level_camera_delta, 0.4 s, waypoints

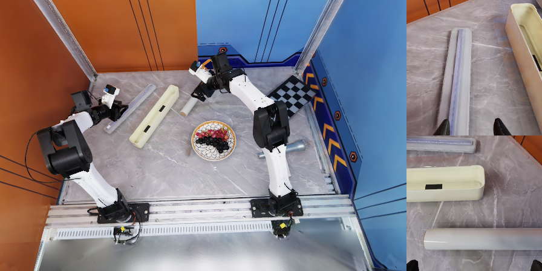R -30 751 644, -64 68 35, 49 1 87, 94. L -385 798 583, 47 54 70, 83 0 -56, 40. Camera 900, -1 88 47, 100 1 0

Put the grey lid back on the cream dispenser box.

R500500500500500500501 L485551530491501504493
